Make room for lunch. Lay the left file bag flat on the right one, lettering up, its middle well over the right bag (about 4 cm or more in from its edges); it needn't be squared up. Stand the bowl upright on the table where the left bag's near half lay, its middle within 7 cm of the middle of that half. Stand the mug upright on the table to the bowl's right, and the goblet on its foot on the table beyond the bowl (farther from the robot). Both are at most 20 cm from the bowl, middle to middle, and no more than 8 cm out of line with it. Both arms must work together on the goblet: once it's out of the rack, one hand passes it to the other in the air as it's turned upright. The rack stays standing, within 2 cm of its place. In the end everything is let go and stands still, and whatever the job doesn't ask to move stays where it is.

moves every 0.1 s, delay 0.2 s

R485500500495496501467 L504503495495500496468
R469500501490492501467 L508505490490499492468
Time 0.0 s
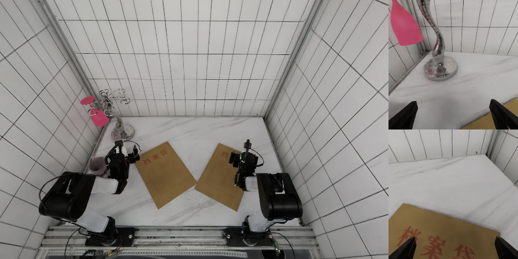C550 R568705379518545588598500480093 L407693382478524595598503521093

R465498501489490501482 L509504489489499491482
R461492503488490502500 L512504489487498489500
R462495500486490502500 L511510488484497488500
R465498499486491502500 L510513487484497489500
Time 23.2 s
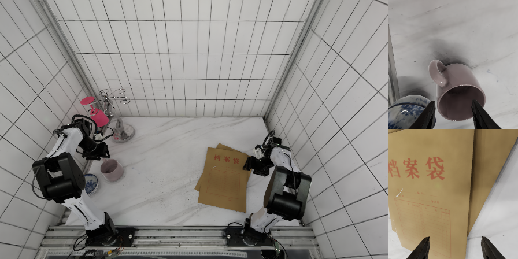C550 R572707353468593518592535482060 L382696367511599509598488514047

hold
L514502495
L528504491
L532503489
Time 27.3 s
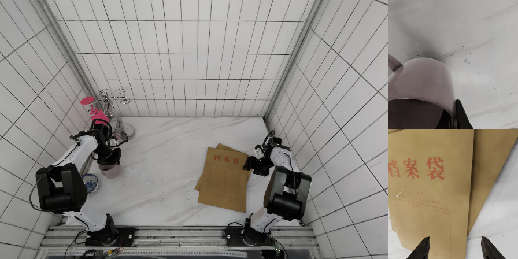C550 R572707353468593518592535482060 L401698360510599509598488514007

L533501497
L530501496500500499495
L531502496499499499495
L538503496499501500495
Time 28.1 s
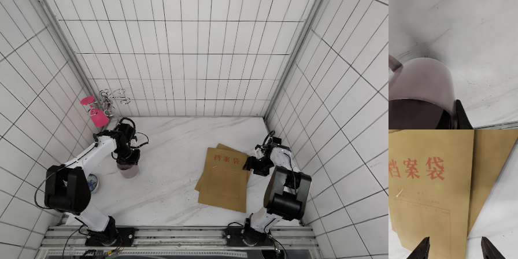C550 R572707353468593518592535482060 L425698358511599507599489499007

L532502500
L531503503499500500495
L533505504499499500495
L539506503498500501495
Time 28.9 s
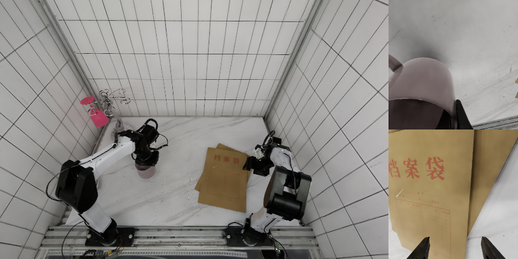C550 R572707353468593518592535482060 L448697356513599507599488491007

L532506499
L531507499498501501495
L531507499497500502495
L538506500498501502495
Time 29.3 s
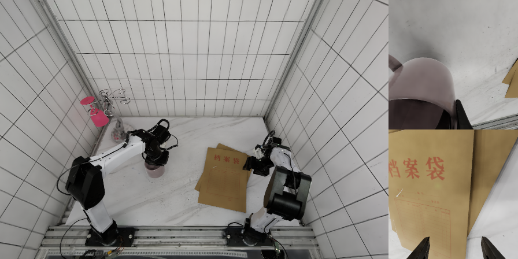C550 R572707353468593518592535482060 L460696356513599507598488486007

L531507499
L530508498498501502495
L530508498497501502495
L538508501498502502495
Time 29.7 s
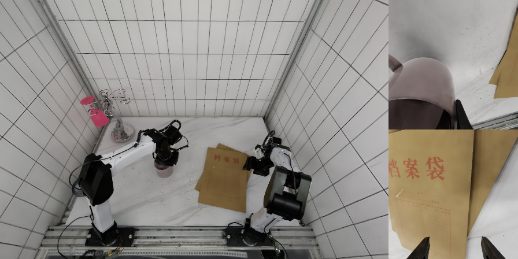C550 R572707353468593518592535482060 L472696356514599507597487481007

L530508499498501502495
L530509497497501503495
L529510497497501503495
L532511499497501503495
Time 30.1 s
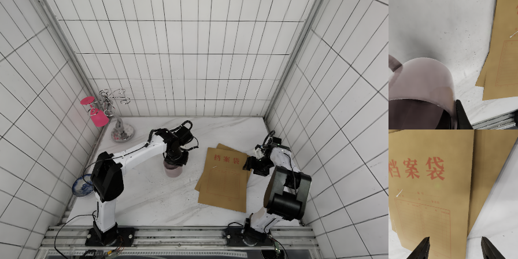C550 R572707353468593518592535482060 L483696356515599506596487477007

L533516497498502503495
L527519496497501504495
L518519497497499504495
L512521499498498504495
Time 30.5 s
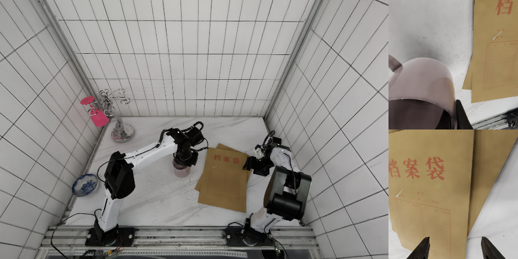C550 R572707353468593518592535482060 L495696355516599506595486473007

L508521500498497504495
L507520500499497503495
L507519501499498503495
L505516501499498502495
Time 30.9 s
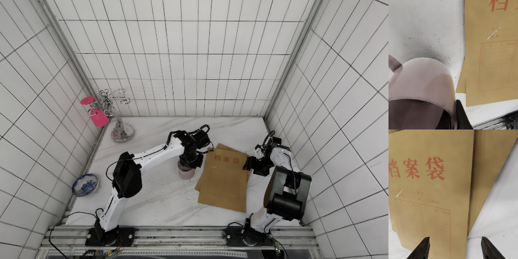C550 R572707353468593518592535482060 L500700354514599504595487473007

L503517503
L501518503
L500520503
L499523502499498503495
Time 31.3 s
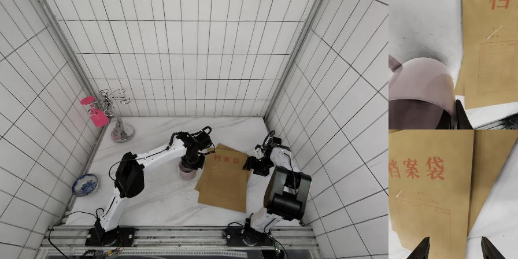C550 R572707353468593518592535482060 L501702354514599504595487473007

L497523500498498503495
L497521500498498504495
L496519499498498504495
L497517500498498504495
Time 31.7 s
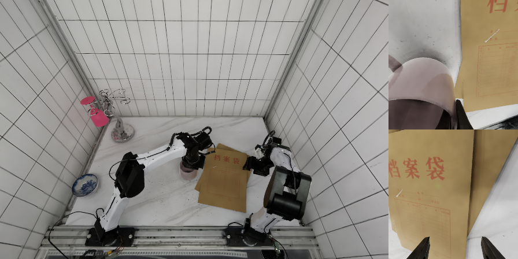C550 R572707353468593518592535482060 L502703355515599505595487473007

L497517500498499503495
L497516500498499503495
L497514500499499503495
L497510499
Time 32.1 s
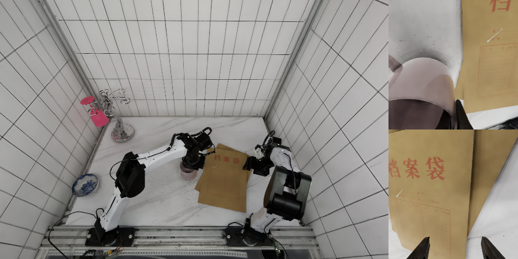C550 R572707353468593518592535482060 L502704355515599505596487473007

L497505500
hold
hold
hold
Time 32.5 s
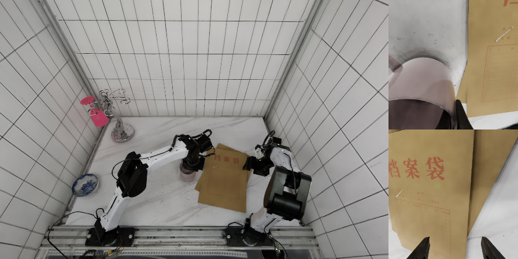C550 R572707353468593518592535482060 L501708354512599504596489474007

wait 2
L499499499500500500527
L500499499500500500527
L500499499499500500520
L501499498
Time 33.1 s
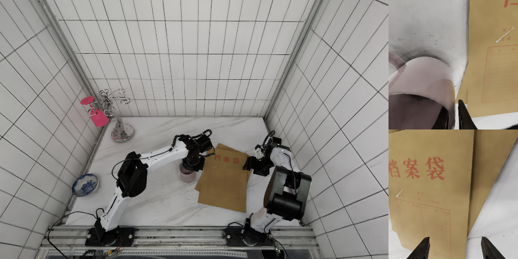C550 R572707353468593518592535482060 L501708355512599505596490474022

L501499498
L501499498
L499477499
L498455499
L483457498499497500514
L466473494498495502514
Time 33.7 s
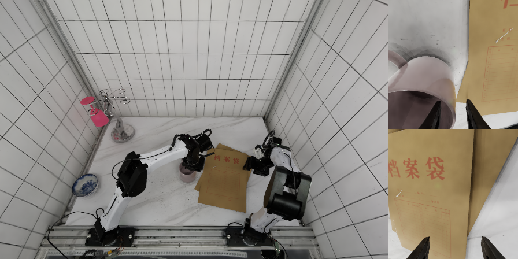C550 R572707353468593518592535482060 L501704355512599505596490474032

L452492488496494505508
L448494492497493505500
L452492498500492502500
L453492499501493501500
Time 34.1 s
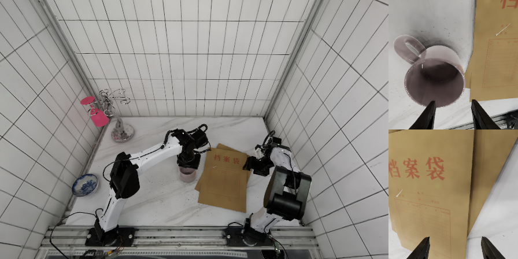C550 R572707353468593518592535482060 L493697353509599503597492477046

L466493501502494500500
L466494502503495501500
L464496502503495501500
L455497500502494502500
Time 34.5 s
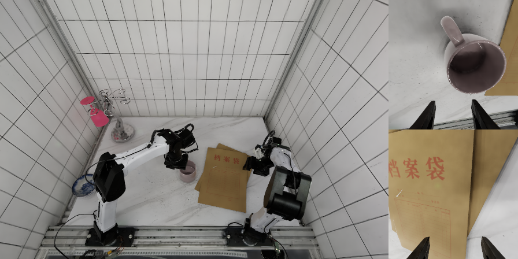C550 R572707353468593518592535482060 L479696351507600502599494485046

L464495502502495501500
L465494502503496501500
L463497500502496502500
L455499497502495503500
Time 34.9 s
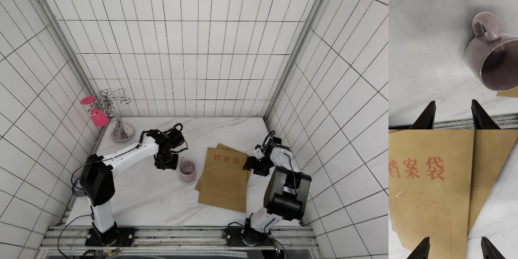C550 R572707353468593518592535482060 L468695351505600503600496492046

L462498500502496503500
L463497500502497502500
L462499499502497502500
L453501496501496503500
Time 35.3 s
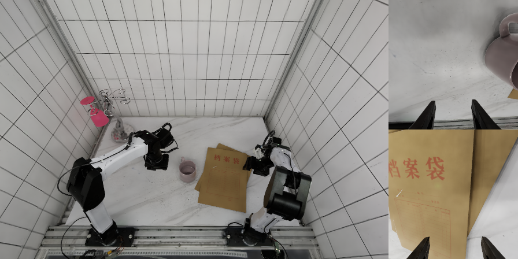C550 R572707353468593518592535482060 L457695350502600504600498498046

L463499498501497503500
L464499499502497503500
L462501497501497503500
L453503494500496504500
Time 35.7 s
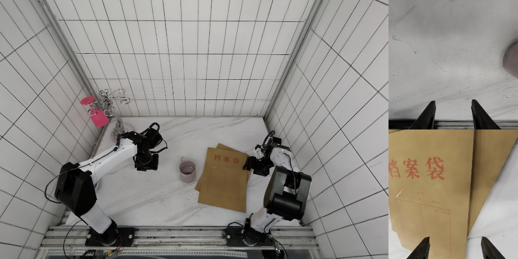C550 R572707353468593518592535482060 L445695350500600504600499505046

L462501497501497503500
L464500497501498503500
L462502496501498503500
L454504495500496504500
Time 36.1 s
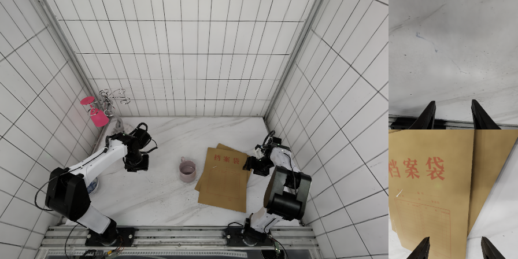C550 R572707353468593518592535482060 L433696349498600504599502511046

L462502496501497503500
L464502496501498503500
L462503496501499503500
L455505495500497504500
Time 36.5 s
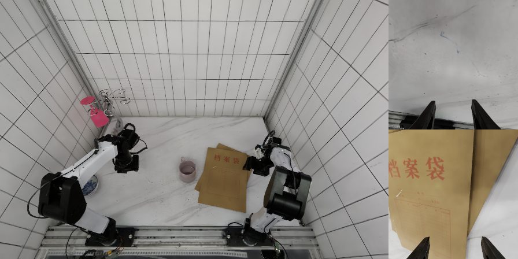C550 R572707353468593518592535482060 L421697348495600503598504517046

L464504496500498504500
L465504496501499504500
L463504495501499503500
L455505494501497503500
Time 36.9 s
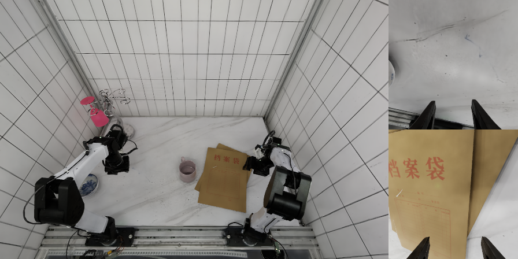C550 R572707353468593518592535482060 L409698347493600503597507523046

L464503496501498503500
L465504496500499504500
L463504496500499504500
L458506495500497504500
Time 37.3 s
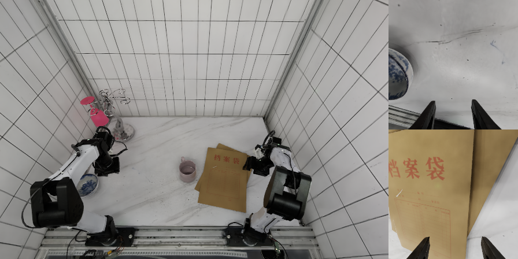C550 R572707353468593518592535482060 L397699346490600502595508529046

L464506495499498503500
L471507496499500503500
L475508497498501502500
L476508497498500502500
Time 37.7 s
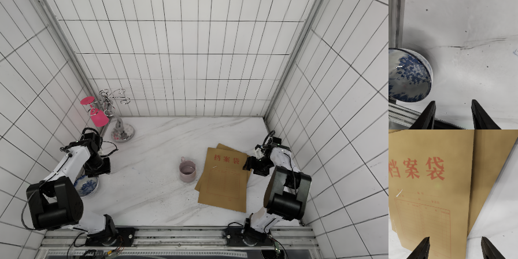C550 R572707353468593518592535482060 L386699345488599503593511534046

L478508497498499502500
L482506498
L484505499
L486504499500500502500
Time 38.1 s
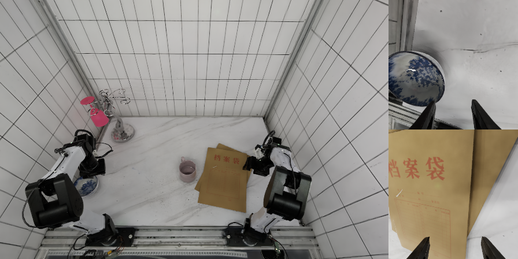C550 R572707353468593518592535482060 L379701344486599502592512536046

L486504499
L487504499
L487504499499500501500
L490504499
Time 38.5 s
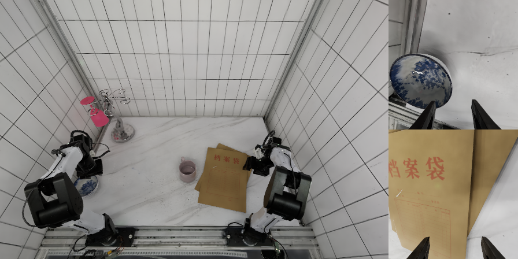C550 R572707353468593518592535482060 L376701344485599502592513537046

L492504499
L494502501
L495501501
L495501501
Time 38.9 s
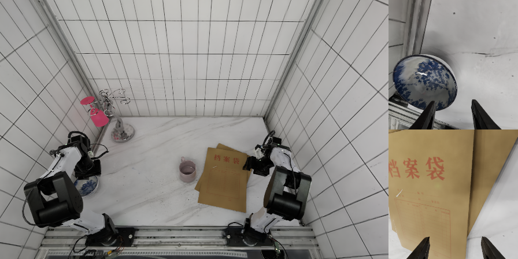C550 R572707353468593518592535482060 L374702343485599501592513537046

L495501501
L496501501
L497500501
L498499501
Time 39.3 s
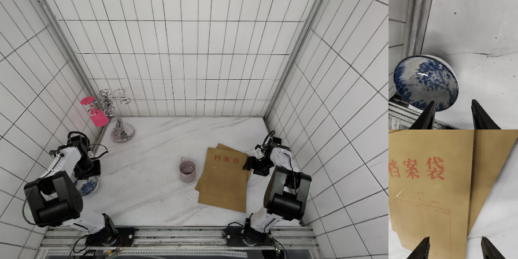C550 R572707353468593518592535482060 L374702343485599501592514537046

hold
hold
hold
hold
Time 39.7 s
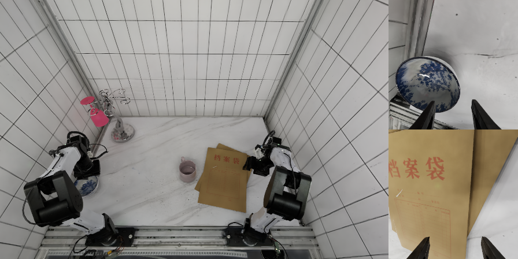C550 R572707353468593518592535482060 L373702343485599501592514537046

hold
L501510499
L501519497
L502528495
L503534492
L503533493
L502532495
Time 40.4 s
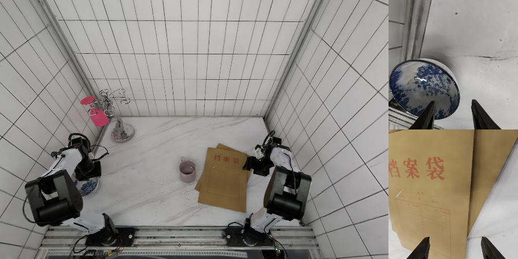C550 R572707353468593518592535482060 L373706343484599501592514537046

L501522497
L500514498
L500506499501499501460
L501505497500499500460
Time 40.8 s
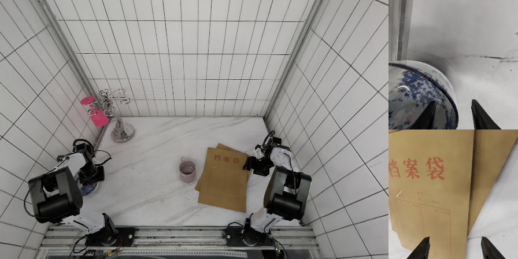C550 R572707353468593518592535482060 L373714342485599501592514537046

L503505495498499500474
L504505494498500499495
L504506494
L504505494
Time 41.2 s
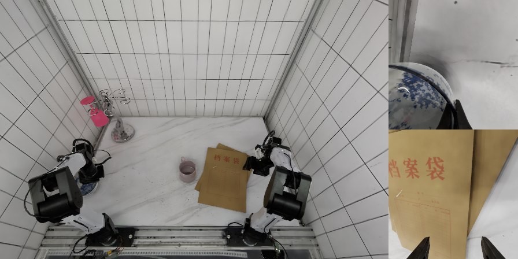C550 R572707353468593518592535482060 L373714343483599502592515537005

L504505494
L504494495
L504483494
L504472495
L503461497
L500464502
L500472504503500501496
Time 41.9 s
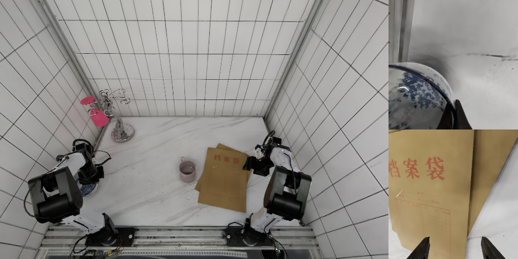C550 R572707353468593518592535482060 L374713341485599498592514537005

L501484501
L501488500
L500488503
L500488504503500501496
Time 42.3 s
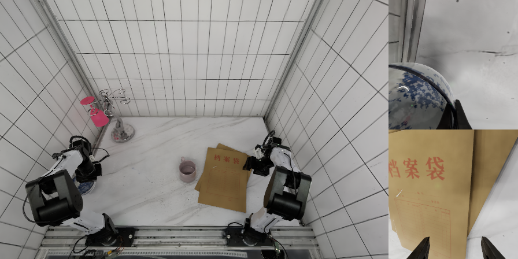C550 R572707353468593518592535482060 L373708341485599499592515537005

L499488505503500501496
L499491505503500501496
L500495503
hold
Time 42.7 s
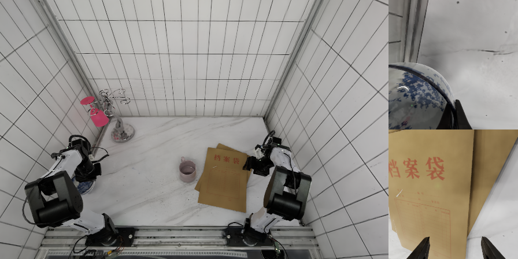C550 R572707353468593518592535482060 L373705341484599500592515537005

hold
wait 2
L514501504500497500496
L529500507500494500496
L541500509500492500496
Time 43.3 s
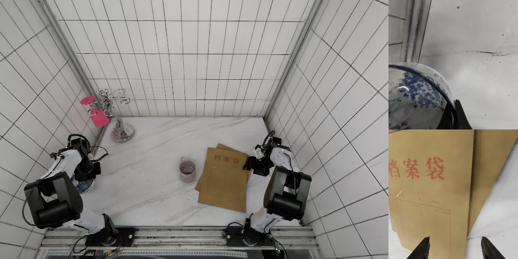C550 R572707353468593518592535482060 L373704342484599501592514538005

L532500505500491501496
L530500502499488501496
L532500502499487501496
L538500504499487502496
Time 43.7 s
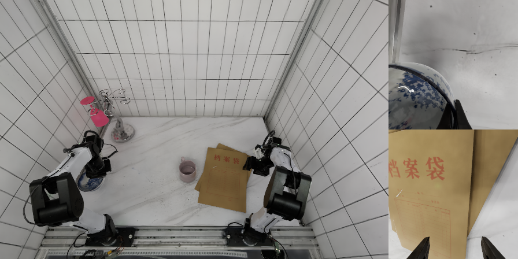C550 R572707353468593518592535482060 L385704345485599501591513540005

L529500504499489502496
L528501504498487502496
L529503504497486502496
L537505504496487502496
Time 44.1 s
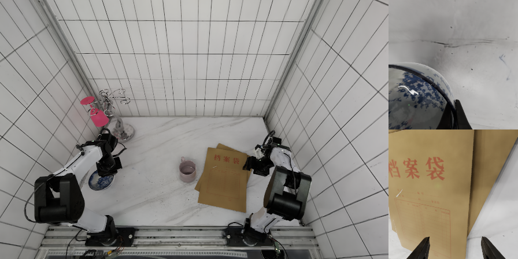C550 R572707353468593518592535482060 L398703348486599502587511548005

L529506502496489502496
L528505501495488502496
L530505501495487503496
L537505503495487502496
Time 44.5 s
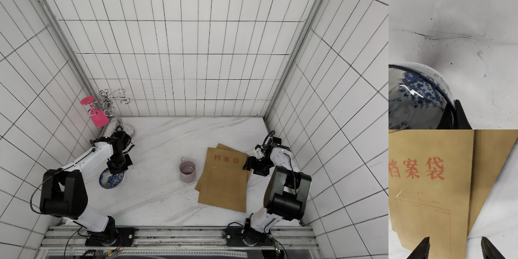C550 R572707353468593518592535482060 L409703350486599502583510555005

L530506500495490502496
L528506498495488502497
L530506498494488502496
L537506500494487503496
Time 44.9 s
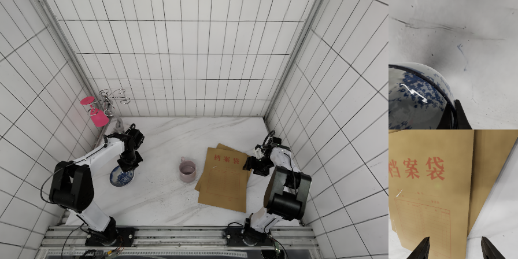C550 R572707353468593518592535482060 L421703354486599501577510563005

L530507498494490502497
L529507496494489502497
L529507495493488503496
L536507498493488503497
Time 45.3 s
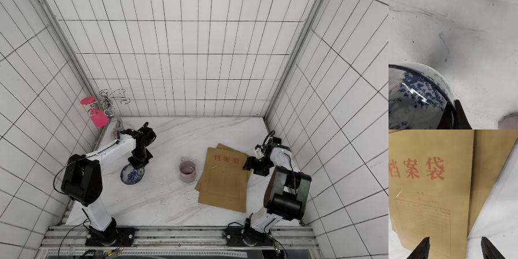C550 R572707353468593518592535482060 L433702357487599500572509569005

L530508496494491503497
L528510494493490503497
L528509494492489504497
L533510497493489504497
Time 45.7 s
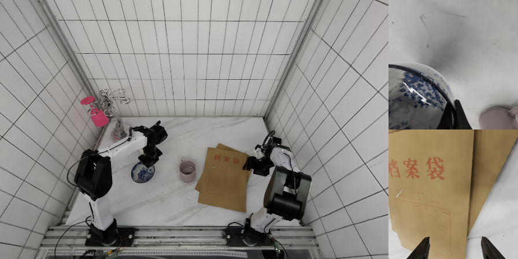C550 R572707353468593518592535482060 L445702359488599500565508575005

L535515496493491504497
L527518492492492504497
L517519491492493504497
L510521491492495505497
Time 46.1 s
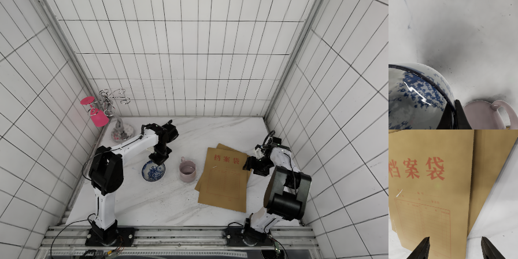C550 R572707353468593518592535482060 L457703362489599499559507580005

L506521490492497505497
L505521490493498505497
L503520490493499504497
L502517491494500504497
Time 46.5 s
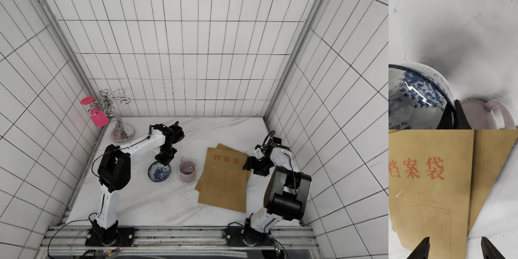C550 R572707353468593518592535482060 L462706363489599497555509583005

L500517492494500503497
L500518492495500503497
L499520492495500503497
L498522491494501504497
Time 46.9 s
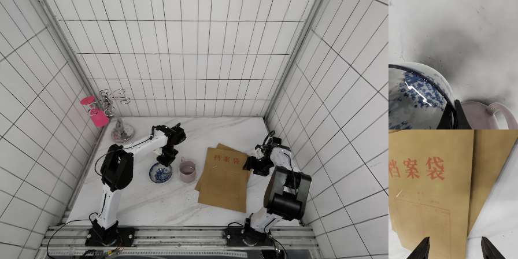C550 R572707353468593518592535482060 L463708363488599496554510584005

L496522489493501504497
L495521487493501505497
L494519487493501505497
L495517487493501504497
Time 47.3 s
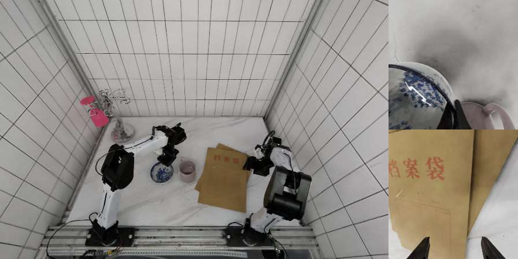C550 R572707353468593518592535482060 L464709364489599498554508584005

L495516487493501504497
L494516487493501505497
L495514488493501504497
L496509491495501503497
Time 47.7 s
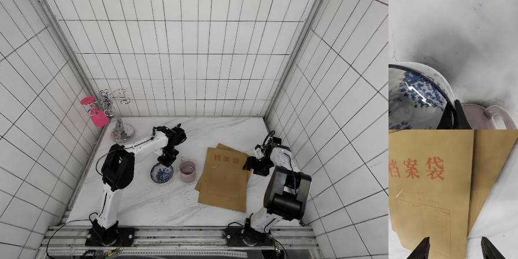C550 R572707353468593518592535482060 L464711363489599496554509584005

L496503493497500502497
L497499496
L498499498
L499498499
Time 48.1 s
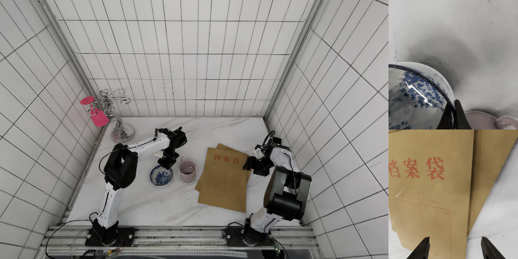C550 R572707353468593518592535482060 L463714361486599492554514583005

hold
hold
hold
hold
